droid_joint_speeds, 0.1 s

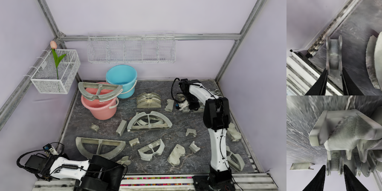R joints 10 134 112 -72 30 -81, 445 -306 49, 3 -50 -87, 100 4 1, 40. L joints 76 52 25 -39 17 33, 95 484 52, 37 31 -87, 64 -77 0, 31. Camera -122 62 864, 64 -1 -77, -1 -100 0

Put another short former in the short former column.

[0.08, -0.06, 0.33, -0.46, -0.04, 0.23, 0.56, -0.16, -0.08, 0.46, -0.65, -0.03, -0.06, 1.00]
